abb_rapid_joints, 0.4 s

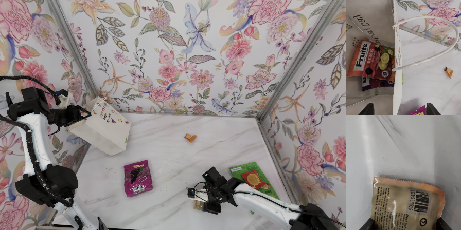R joints 39 81 39 -36 -12 -45, 171 -119 18, 1 30 -95, 100 -9 -1, 59. L joints 33 114 134 -81 38 9, 420 452 316, 66 -32 -68, 6 -88 47, 57. Camera -44 23 834, 69 3 -72, 5 -100 0
T_ROB_R: MoveAbsJ [38.6,81.4,38.6,-35.5,-12.3,-44.9], vmax, fine, tool0;
T_ROB_R: g_MoveTo 59.0;
T_ROB_L: MoveAbsJ [32.7,114.1,133.7,-81.0,38.3,8.6], vmax, fine, tool0;
T_ROB_L: g_MoveTo 57.1;

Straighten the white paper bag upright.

T_ROB_R: g_MoveTo 56.5;
T_ROB_L: MoveAbsJ [31.8,113.6,125.0,-72.1,39.1,6.6], vmax, fine, tool0;
T_ROB_L: g_MoveTo 55.9;
